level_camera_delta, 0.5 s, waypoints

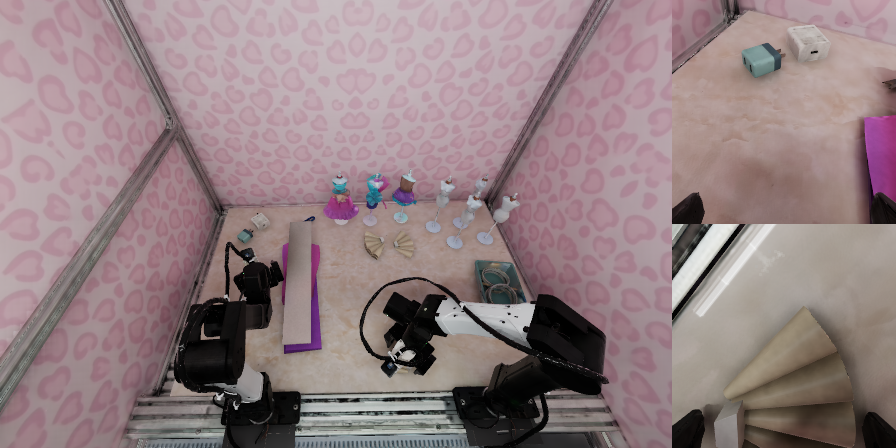R 171 861 222, -16 97 -18, -67 2 74, 89. L -277 804 485, -28 47 84, 93 -8 35, 93. Camera 878, -2 77 64, 100 2 0

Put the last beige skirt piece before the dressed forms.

R499500501500501500480 L500500500500500500500
